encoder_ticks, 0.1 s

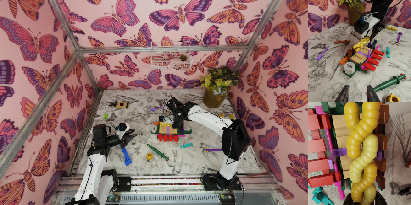R joints 38 106 86 -58 5 -46, 317 -69 112, 21 8 -98, 97 -12 20, 25. L joints 9 48 25 -17 64 37, 225 186 184, 48 -84 -27, -87 -50 0, 28. Camera -120 61 885, 63 1 -78, -1 -100 -2
2486,3253,3025,1393,2104,1521,25,2155,2594,2328,1859,2778,2465,28

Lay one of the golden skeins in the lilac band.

2487,3256,3020,1429,2111,1509,0,2155,2594,2328,1859,2778,2465,27
